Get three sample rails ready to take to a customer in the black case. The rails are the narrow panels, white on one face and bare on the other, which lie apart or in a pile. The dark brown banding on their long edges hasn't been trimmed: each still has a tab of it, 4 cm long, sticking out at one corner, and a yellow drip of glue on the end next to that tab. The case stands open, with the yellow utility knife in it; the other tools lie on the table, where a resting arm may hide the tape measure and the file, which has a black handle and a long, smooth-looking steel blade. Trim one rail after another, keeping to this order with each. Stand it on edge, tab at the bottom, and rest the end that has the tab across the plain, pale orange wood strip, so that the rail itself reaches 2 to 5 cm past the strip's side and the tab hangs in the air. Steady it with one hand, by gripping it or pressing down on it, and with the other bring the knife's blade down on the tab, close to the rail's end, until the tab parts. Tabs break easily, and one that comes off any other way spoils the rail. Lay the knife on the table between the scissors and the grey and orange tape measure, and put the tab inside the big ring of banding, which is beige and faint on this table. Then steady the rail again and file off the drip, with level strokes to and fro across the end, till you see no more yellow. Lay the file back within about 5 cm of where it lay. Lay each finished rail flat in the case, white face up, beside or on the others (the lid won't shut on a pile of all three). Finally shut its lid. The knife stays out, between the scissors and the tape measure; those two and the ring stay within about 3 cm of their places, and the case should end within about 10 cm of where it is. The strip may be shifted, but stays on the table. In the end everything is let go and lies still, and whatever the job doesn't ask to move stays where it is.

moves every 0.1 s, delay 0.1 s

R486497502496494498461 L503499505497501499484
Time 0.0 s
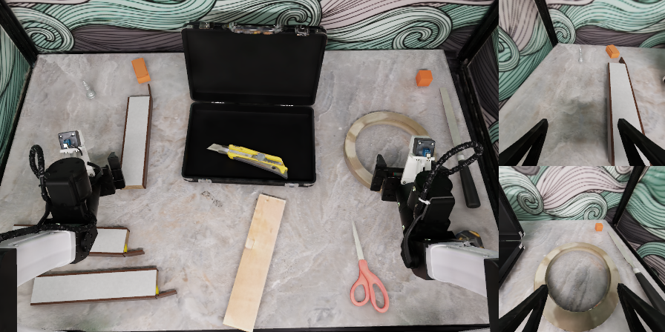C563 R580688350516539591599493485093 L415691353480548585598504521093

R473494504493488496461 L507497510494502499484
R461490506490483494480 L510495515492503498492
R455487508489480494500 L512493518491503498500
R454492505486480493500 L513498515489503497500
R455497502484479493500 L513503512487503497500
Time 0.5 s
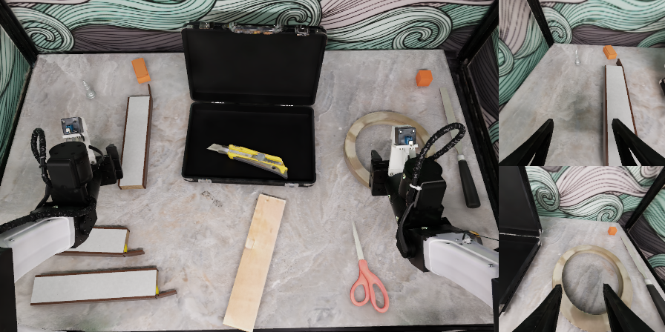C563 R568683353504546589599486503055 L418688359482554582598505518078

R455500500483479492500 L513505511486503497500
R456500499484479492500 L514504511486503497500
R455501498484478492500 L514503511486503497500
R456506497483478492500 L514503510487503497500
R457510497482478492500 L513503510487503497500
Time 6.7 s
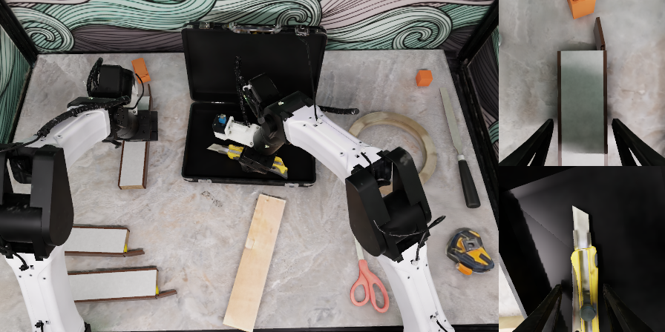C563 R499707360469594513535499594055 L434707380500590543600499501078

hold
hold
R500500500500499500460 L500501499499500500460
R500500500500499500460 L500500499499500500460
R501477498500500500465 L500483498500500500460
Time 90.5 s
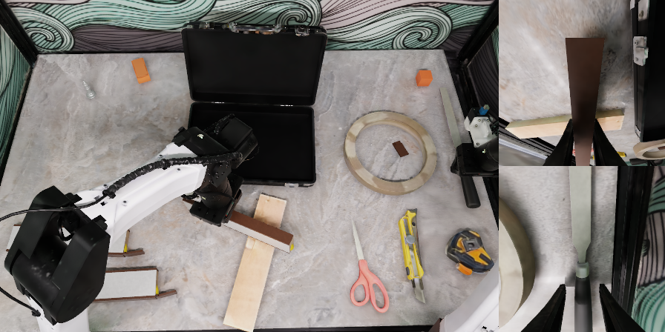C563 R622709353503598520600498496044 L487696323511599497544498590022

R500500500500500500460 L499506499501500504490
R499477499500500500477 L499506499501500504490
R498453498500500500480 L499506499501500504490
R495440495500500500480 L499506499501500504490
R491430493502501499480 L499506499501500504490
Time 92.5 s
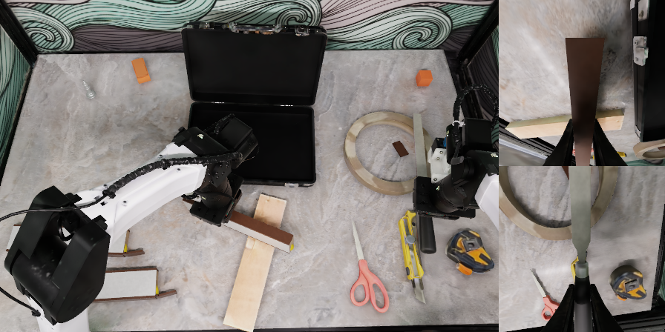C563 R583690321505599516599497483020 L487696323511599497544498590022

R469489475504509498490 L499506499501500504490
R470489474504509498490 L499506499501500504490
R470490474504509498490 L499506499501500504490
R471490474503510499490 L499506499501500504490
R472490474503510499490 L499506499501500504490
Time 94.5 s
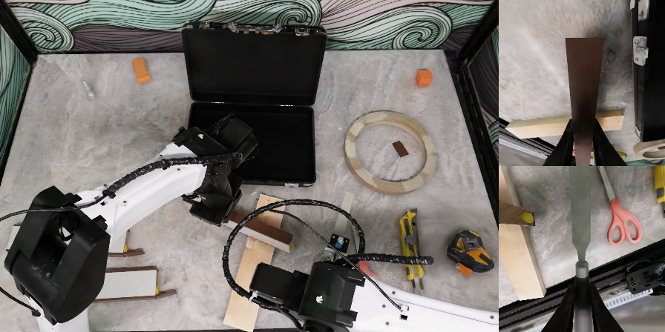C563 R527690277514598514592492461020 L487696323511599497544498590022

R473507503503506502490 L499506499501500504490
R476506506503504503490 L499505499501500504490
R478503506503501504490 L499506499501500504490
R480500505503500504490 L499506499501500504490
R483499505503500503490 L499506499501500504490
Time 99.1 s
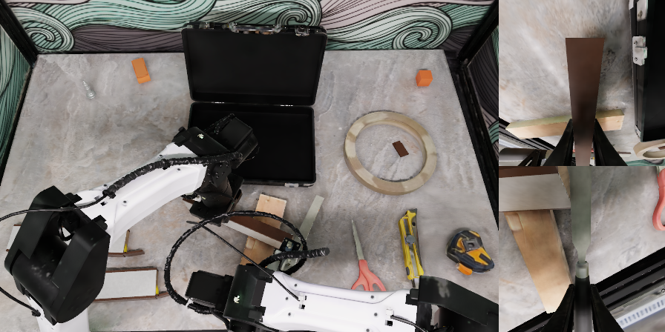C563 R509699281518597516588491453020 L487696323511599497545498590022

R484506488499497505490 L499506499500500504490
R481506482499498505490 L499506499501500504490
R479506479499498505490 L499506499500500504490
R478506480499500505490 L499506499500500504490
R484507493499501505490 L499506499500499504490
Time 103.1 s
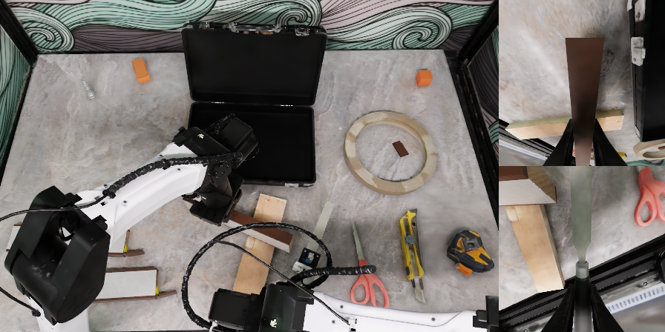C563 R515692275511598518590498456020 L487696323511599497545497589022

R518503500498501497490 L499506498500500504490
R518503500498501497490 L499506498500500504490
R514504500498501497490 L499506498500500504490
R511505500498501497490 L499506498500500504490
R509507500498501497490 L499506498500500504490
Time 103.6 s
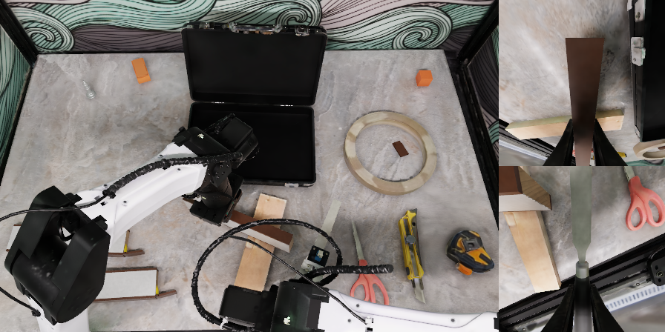C563 R518690275511598518590498456020 L487696323511599497545497589022

R508507500498501497490 L499506498500500504490
R508507499498501497490 L499506498500500504490
R507506499498501497490 L499506498500500504490
R504504499 L499506498500500504490
R502502499 L499506498500500504490
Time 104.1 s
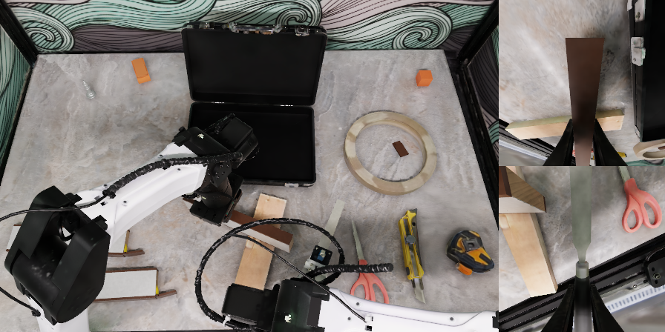C563 R520692275513598517590496456020 L487696323511599497545497589022

R501502498 L499506498500500504490
R501502498 L499506498500500504490
R500502498 L499506498500500504490
R500502499 L499506498500500504490
L499506498500500504490
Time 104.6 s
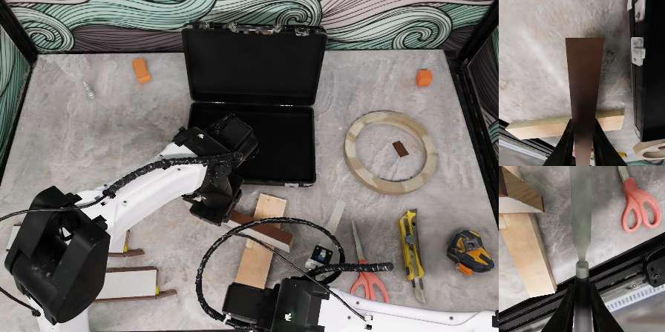C563 R520692275513598516590495456020 L487696323511599497545497589022

L499506498500500504490
L499506498500500504490
L499506498500500504490
R510497508500499501490 L498491498500500504490
R519494515501498501490 L496476499500500504490
R520492516 L496473499500500504490
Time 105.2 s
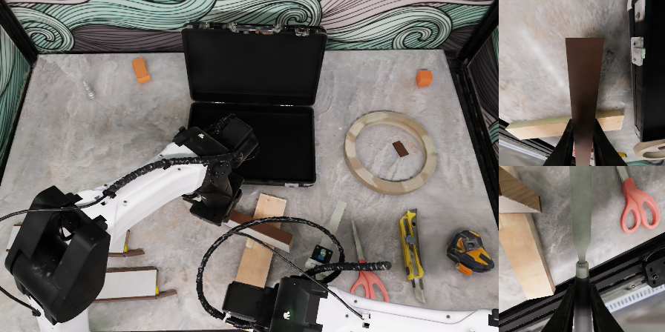C563 R523693277515598515589493455020 L487696323509600497545499589022

R521488519502496502490 L495459499
R523487522502494502490 L495448500501501501490
R520490518502494501490 L496454500
R523490519502493501490 L495458499502506501490
R525489522502492500490 L493462496502511502490
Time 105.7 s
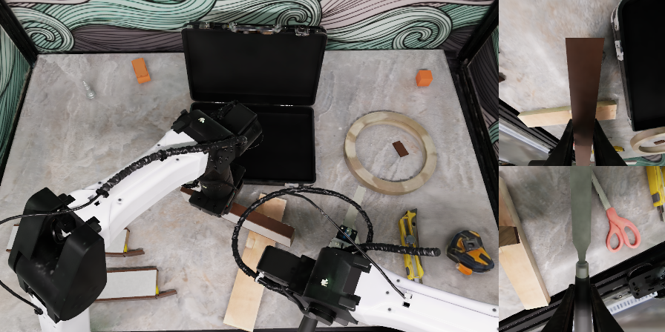C563 R531690283513598514590494456020 L487687324507600496546500589022

R530489527503493501490 L495465498504517502490
R532489529503492501490 L496470499505522502490
R532491528503490500490 L496477499505526503490
R532492529503489500490 L498479499505529503490
R531494530503489500490 L500480500506530502490
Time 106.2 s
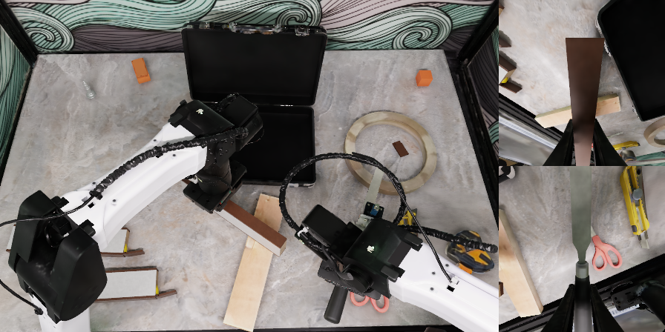C563 R544687292512598514591494459020 L486682324503600497563501577022

R530494530504489501490 L501481501506530502490
R528496532504488502490 L501482503506530502490
R526497533505488503490 L501482504507531502490
R525498534505487503490 L501482506507531502490
R524498535506487503490 L502482506507531502490
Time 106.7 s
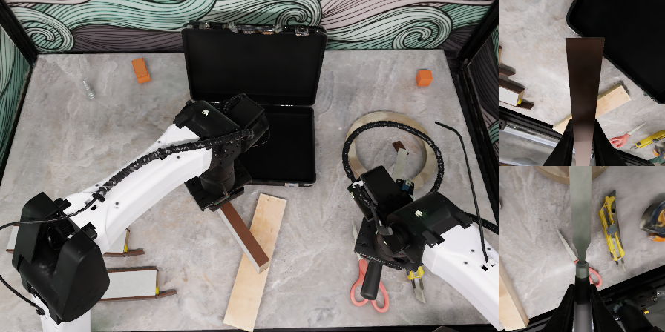C563 R560686302513598513593493463020 L486681324500600499586500551022

R525499537506487503490 L503482508507531501490
R525500539506488503490 L504481509508531501490
R525498541506488503490 L504482510508531502490
R524495544508488503490 L506481512508530503490
R525492548510488503490 L508481514508530505490
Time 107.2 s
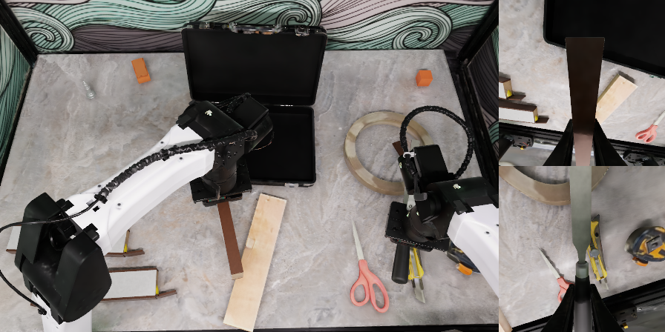C563 R574689309511599510595492470020 L487680325498600503599501517022

R526491549511489502490 L507482514508529506490
R527492548510489502490 L506482513508529508490
R528492548510489501490 L504482512508528510490
R529491548510490501490 L505481514508528511490
R530491548510490501490 L505481515509528512490
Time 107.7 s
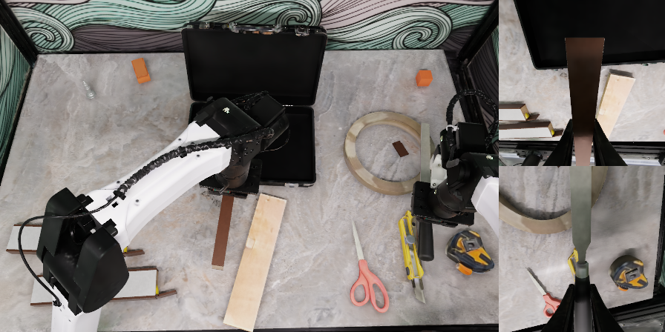C563 R588691321508599510597494478020 L491680330492599510597510480022

R531491548510491501490 L504481516509527513490
R532492547510491501490 L504480517510527513490
R532492546510491501490 L504479519511527513490
R532492546510491501490 L504479520511527512490
R533492546510491500490 L505479522512527512490
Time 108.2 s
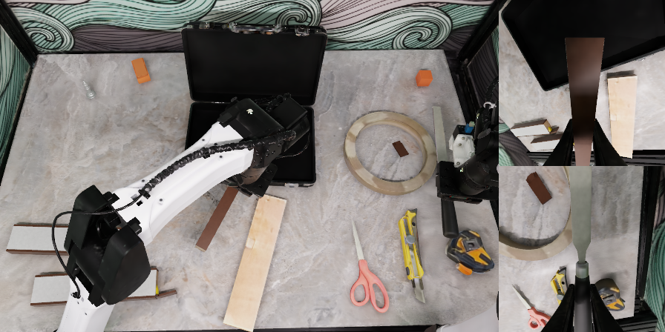C563 R602692333505599512599496484020 L495680334483596521583525451022

R533492545509491500490 L507478525513527512490
R533492543509492500490 L510478528515527511490
R533492542508492501490 L511477531516527510490
R530495539507493501490 L512476533517527509490
R528499536507493501490 L512477534517527508490
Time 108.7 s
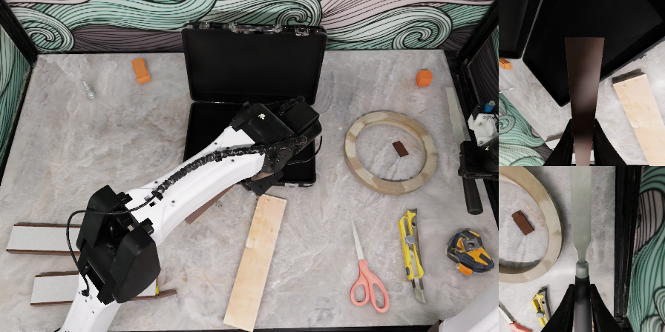C563 R616693345504599514600497491020 L497680341480592535559540430022

R519509529507494501490 L512478536517527508490
R513517523507495501490 L512478536518527508490
R507524519507496500490 L514473540520526506490
R504528519508497500490 L515469542521526505490
R503528517508498500490 L516462545522526503490
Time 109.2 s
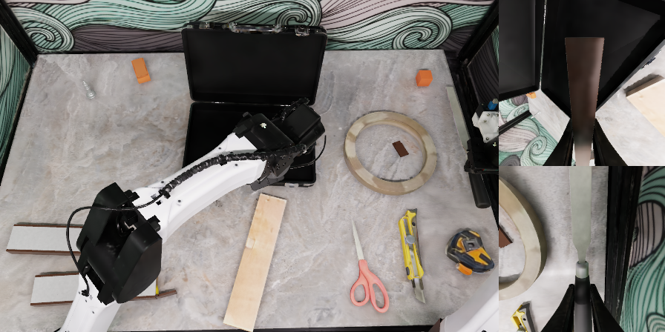C563 R621702348502599513600498495020 L501685349485586549527551418022

R503526517508499500490 L515457548524525501490
R504514519508499499490 L513456550524523500490
R503506516507499499490 L513453550524522498490
R502502513506499500490 L515453550523517496490
R501500511505499500490 L516455546521513494490
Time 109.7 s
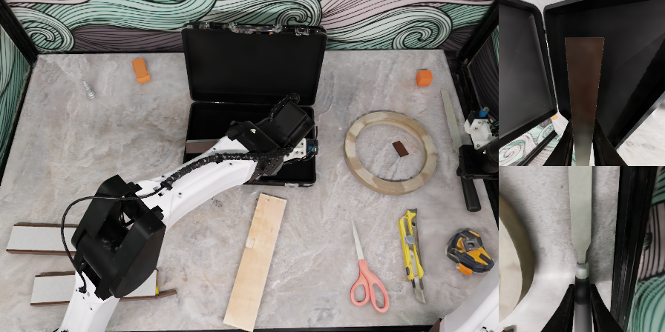C563 R622708350503599516600498496020 L503689360494580560500560420022

R501500510505499500490 L516458539519510493490
R500500510505499500490 L514466533516507493490
R500500509505499500490 L511474528513504494490
R500499508504500501490 L509479525511502494490
R500499507504500501490 L508480523509500494490
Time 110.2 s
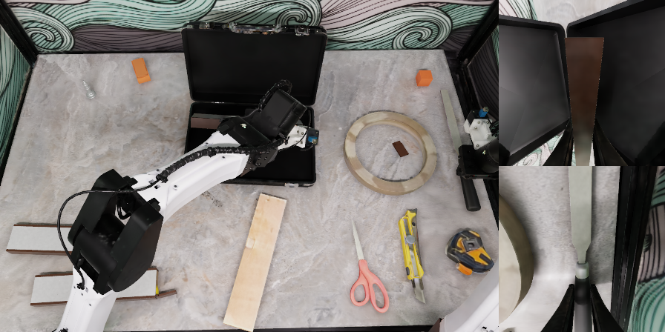C563 R622709351503598517600498496020 L505687369502574568492568427022

R500499507503500501490 L508477522509500494490
R500499504 L508474523510500493490
L510468524511500492490
L511465526512499491490
L511463524512499491490
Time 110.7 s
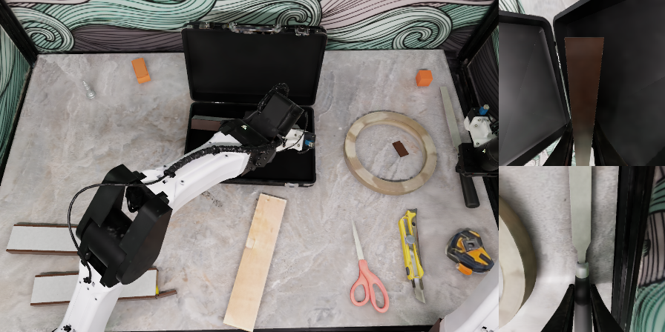C563 R622708353502598520600499496020 L505693371501575566490566426022

L511462521512499491490
L510461519511499492490
L510461519511499492490
L510462518511499492490
L509462518511499492490
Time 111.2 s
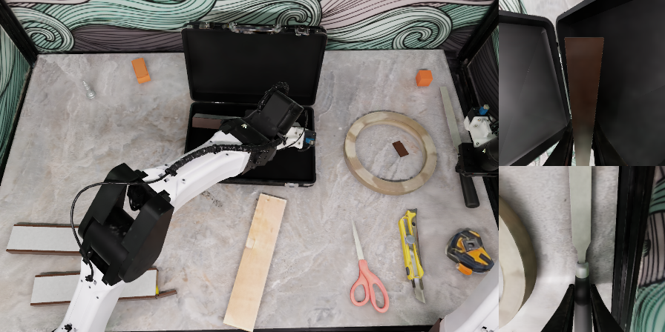C563 R622708353502598520600499496020 L506692373502574568491568427022

L508466516510499493490
L504473511508499495490
L501480506505499497490
L499486502503499499490
L499488501
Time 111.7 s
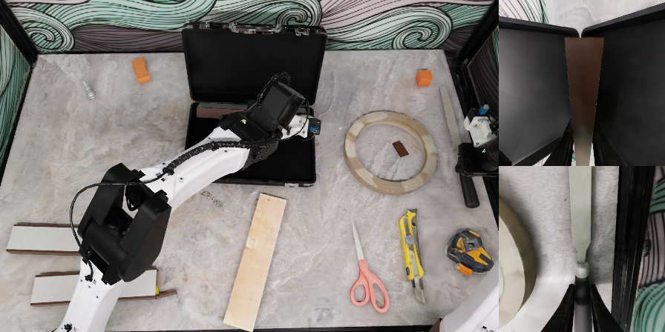C563 R622708353502598520600499496020 L508687376506569572495573431022

L499488501
L499489500
L499492499
L499495499
hold
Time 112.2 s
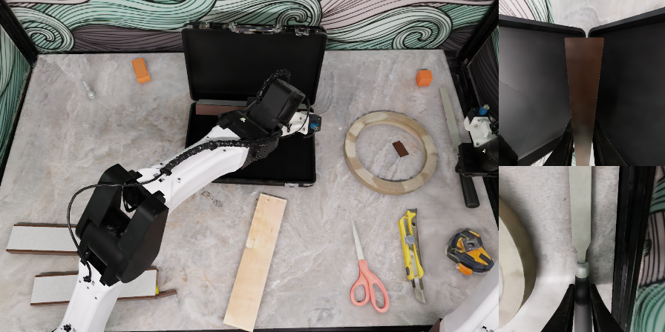C563 R622709352502598520600499496020 L508684377506567574496574433022

L500503498
L500504498
L500504499
L500504499
L500503499
L500503499
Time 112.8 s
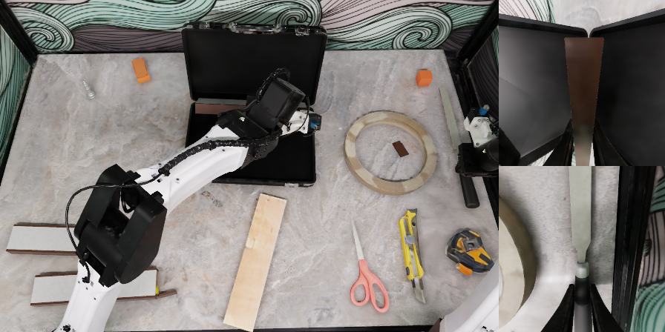C563 R622709352502598520600499496020 L508684377506567574496574433022

L500503499
L501502499
L500502500
R501499501500500499522 L500502499
R501499501500500499522 L500502499
R501500500500500499519 L501514502
R500502499 L502524505
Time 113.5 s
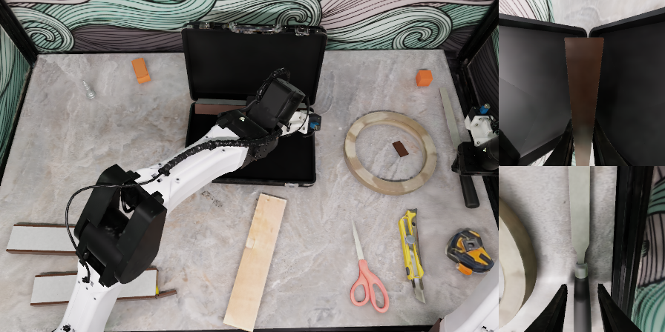C563 R622708353502598521600499496041 L508684377506567574496574433022

R499502498 L502528506
R499502498 L501535506
R499502498 L500543505
R500502498 L499546504497500502490
R500502498 L498544504497500502490
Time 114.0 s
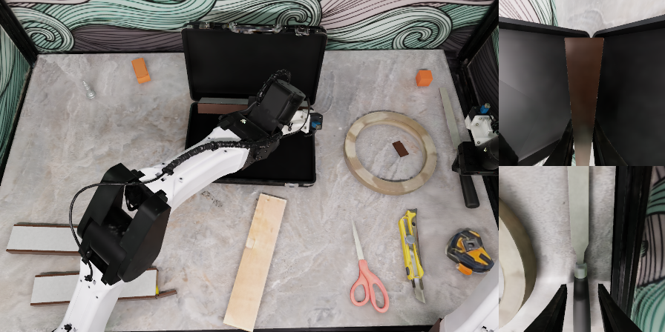C563 R622708353503598520600498496041 L509687379507565575497576435022

R499502498 L498535503497500502490
R499502498 L498531502
R499502498 L498530502
L499532502
L498536502497501501490
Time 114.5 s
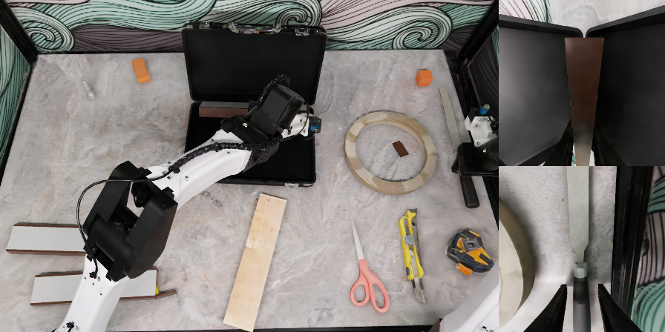C563 R622708353503598520600498496041 L509690380507565576497576435022

L497538501497501502490
L497535501497501502490
L498531500497501502490
L499528500497501501490
L498526499497501501490
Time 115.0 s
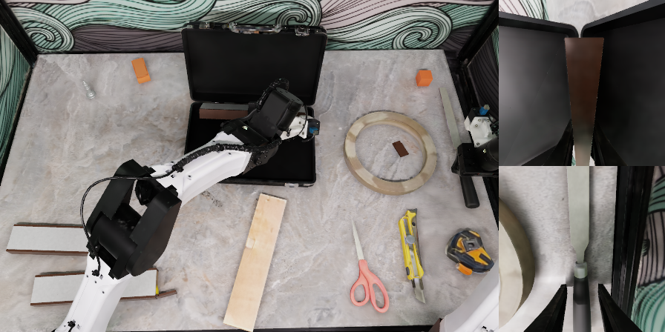C563 R622709353503598520600498496041 L509693380507565576497576435022

L498527499497501501490
L498527499496501502490
L498525498496500502490
L499517498497500501490
L500506499
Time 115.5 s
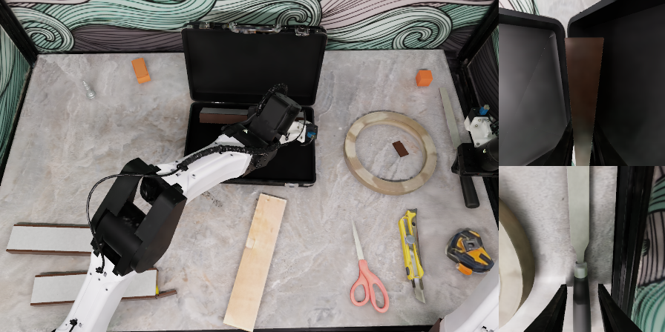C563 R622709353503598520600498496041 L508699380506567574496574433022

hold
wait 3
L500499500500500499516
L500498500500500499516
L500499499500500500531
L500500498499500500517
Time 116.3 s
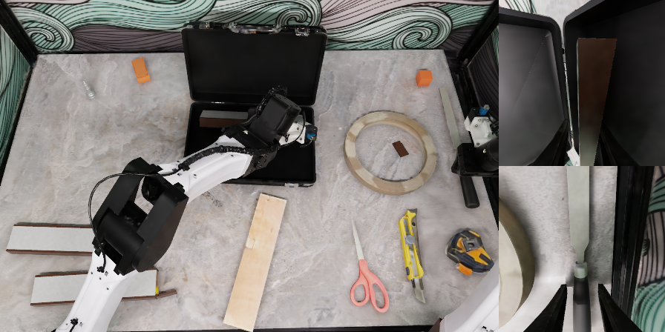C563 R622709353503598520600498496041 L508699380506567574496574433045

L500500498499500500509
L499501498
L499500498
L499500498
R499485500 L499498493
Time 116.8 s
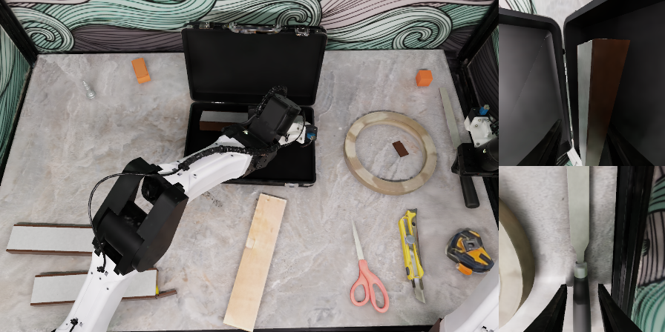C563 R622709352503598520600498496041 L508699380506567574496574433053

R498470499 L499496487
R498455500 L499493483
R500457503 L500485489
R493455501503498500537 L501470485503500499500
R484459496502496501537 L501461480504500499500
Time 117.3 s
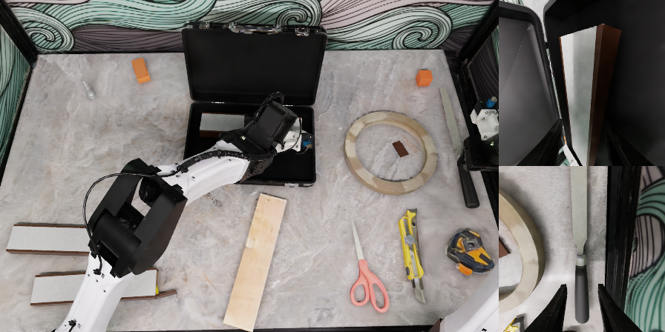C563 R622699353503598521600498496059 L506702376505570572495572430053

R474468492501494502518 L499452476503500499500
R468473494502492502500 L497449475
R467481494503491502500 L494455477
R461489490502489503500 L488463476499495499500
R457492489502488504500 L484468475497492498500
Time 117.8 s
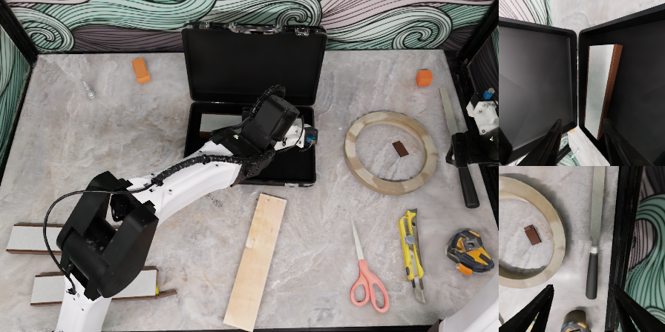C563 R612691349501598521600499503077 L506683369509566574499575434053

R453491490503487504500 L480478477494487494500
R452489492504487504500 L477484481493483491500
R453488493505487504500 L475490484493480489500
R454489493505487504500 L474493486492479487500
R454489493505488504500 L473492487493478486500
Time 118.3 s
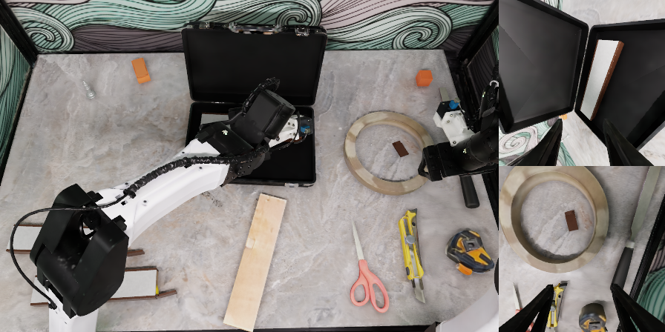C563 R596690344494598521599502517077 L501676363505570571518570430053

R453490492505487504500 L471490488493477485500
R453490492505488504500 L472489488493478484500
R453490492505488504500 L474491487492478484500
R453490492505488504500 L474492486492479484500
R453490492505489504500 L475493486492479484500
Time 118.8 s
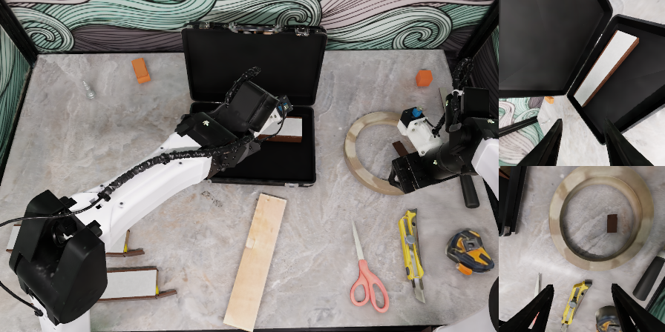C563 R577687339488596523594504535077 L491672361500575566552556436053

R454490491504490505500 L475492486492479484500
R454490491504490505500 L475492486492479484500
R454491491504490505500 L476494486492478484500
R453491490504490505500 L477494486492478484500
R453491489504490505500 L477494486492479484500
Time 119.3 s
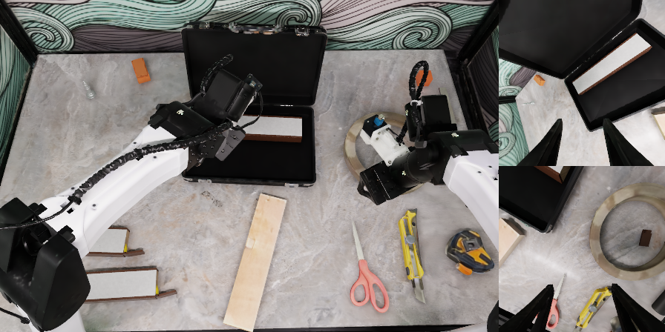C563 R561685335482595524588505548077 L483669359500579561576540448053

R453491490504490505500 L478494487492479484500
R454492489503490505500 L478493487492478484500
R454492489503490505500 L479494487492478485500
R454493488503490505500 L479494488493478485500
R454492488503490506500 L480492489494478485500
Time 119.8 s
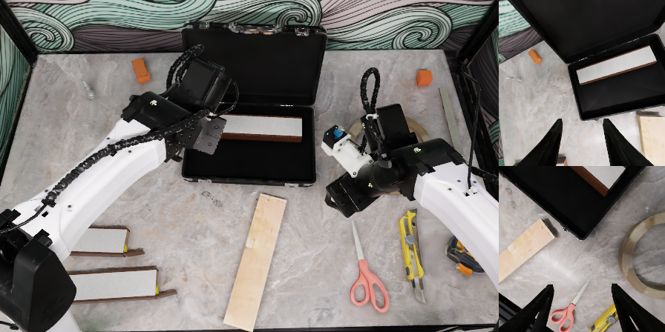C563 R541684329475594523578505563077 L474667357501585553595516472053

R454493488503490506500 L480491490494478484500
R454493488503490506500 L481491490494478485500
R454493488503490506500 L481493490494478485500
R454494488503490506500 L482493491494478485500
R453495488503490505500 L483492491495478485500
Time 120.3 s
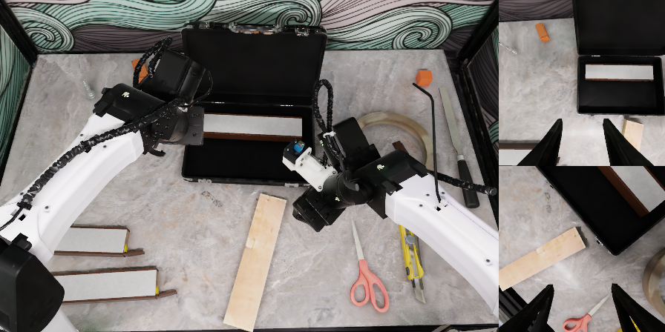C563 R526683323469592522568506573077 L468665356503587549600498497053

R452496488503490505500 L483493491495478486500
R451497489503490505500 L483493492494478486500
R452496492504490505500 L483494492494478486500
R451494493504490506500 L483495492494477486500
R450493493505490506500 L484492493495477486500
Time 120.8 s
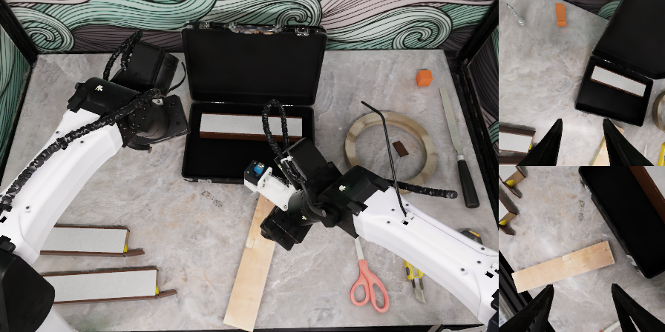C563 R508684315462591517554507584077 L460663356506589545593479530053

R449494492504490506500 L484491492495477486500
R449494491504490506500 L484491493495478486500
R450495492504490506500 L484491493495478486500
R450495491504490506500 L484490493495478486500
R449495490504490506500 L485490493495478486500
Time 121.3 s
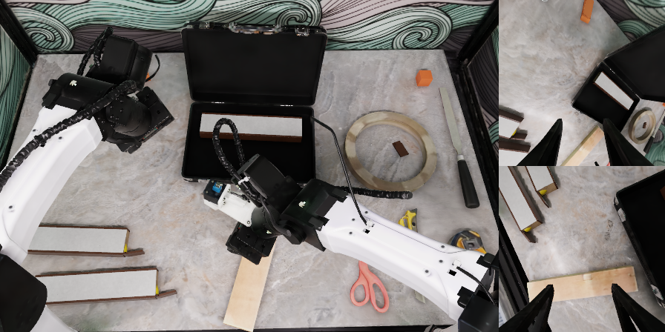C563 R491685309457589514541506591077 L453662356509590542575466557053

R448495489504489506500 L485489493495477486500
R449495489504489506500 L485489493495477485500
R449495489504489506500 L485489493496478485500
R449495488504489506500 L485489493496478486500
R449495487504488506500 L486490493495478486500
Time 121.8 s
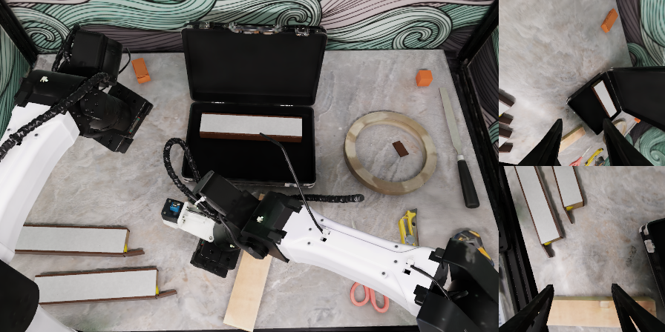C563 R473685303452587510528505596077 L446660356513590542547457577053

R449496486504487506500 L492494492495485490500
R449496486504487506500 L496496493496491494500
R449497485504487506500 L500496493498497497500
R449497483503486505500 L500495494
R449498482503486505500 L500495494
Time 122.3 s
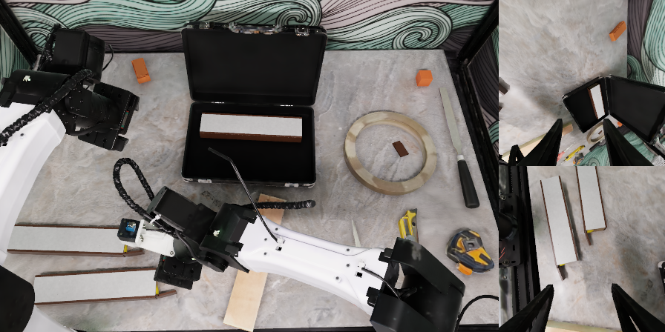C563 R456686297447585506513501599077 L444659355516590541533456584053

R451498482503486505500 L499496494
R467500486502490503500 L499496495
R472504486501491502500 L499497497
R475507488500493502500 L499498498
R472508488500493502500
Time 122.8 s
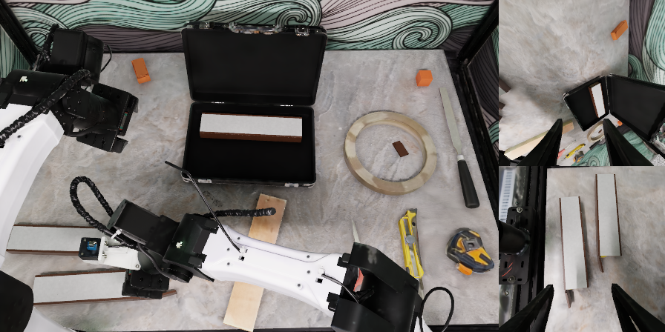C563 R444686293444583503503499600077 L444659354516590540533457584053

R479507489500494502500
R482507490500495502500
R484506492500496502500
R482506493500497502500
R482506493500497502500
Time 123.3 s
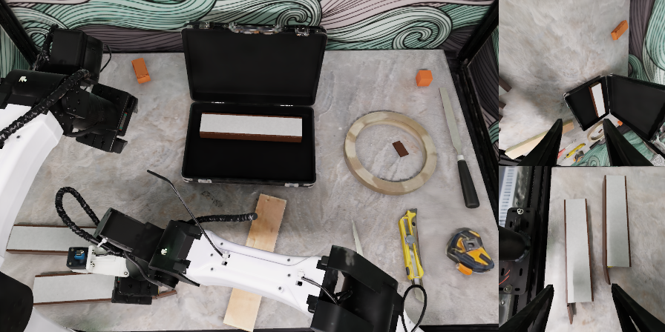C563 R439690291445583501499499600077 L444658354516590540532457584053

R483506493500497502500
R484505493500498503500
R484505494500498503500
R484505495500498503500
R485503496500499503500
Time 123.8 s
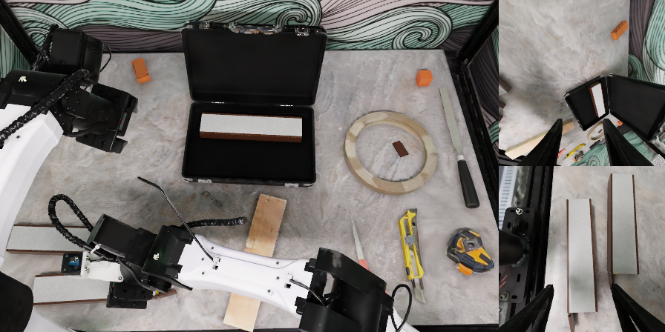C563 R436693289445583500498499600077 L444658354516590540533457584053

R487501497500499503500
R489498497500499503500
R489497498500499503500
R489497498500499503500
R489498497500499503500
R491500497
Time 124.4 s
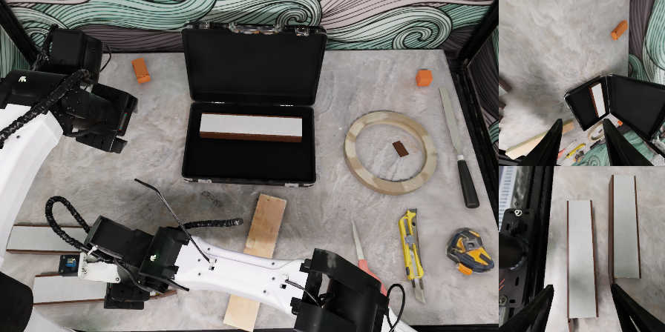C563 R434693289444583500497498600077 L444658354516590540533457584053

R495501497
R497500498
hold
hold
hold
